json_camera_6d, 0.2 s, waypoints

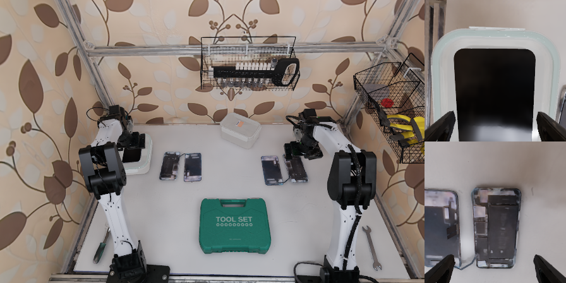R 361 69 1011, 3 52 86, 100 -6 0, 91. L -354 26 1075, 0 37 93, 99 -10 4, 90. Camera 893, -4 -66 -75
{"right": {"position": [0.361, 0.069, 1.011], "rotation": [-0.052, -0.855, 0.516, 0.998, -0.060, 0.002], "gripper": 0.091}, "left": {"position": [-0.354, 0.026, 1.075], "rotation": [-0.108, -0.922, 0.371, 0.994, -0.101, 0.039], "gripper": 0.090}}

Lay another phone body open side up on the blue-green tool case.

{"right": {"position": [0.363, 0.073, 1.047], "rotation": [-0.043, -0.853, 0.520, 0.999, -0.053, -0.004], "gripper": 0.091}, "left": {"position": [-0.356, 0.004, 1.064], "rotation": [-0.103, -0.952, 0.290, 0.995, -0.094, 0.044], "gripper": 0.091}}
